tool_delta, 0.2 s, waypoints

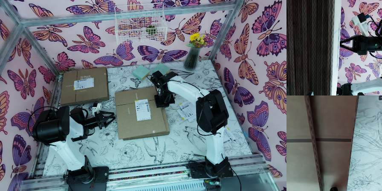R 93 801 418, -3 100 -6, 99 4 15, 0. L -193 799 364, 93 9 37, 8 -100 5, 48. Camera 876, -2 85 53, 100 3 0

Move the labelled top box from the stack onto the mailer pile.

R507501498500503499500 L498506501498497501501
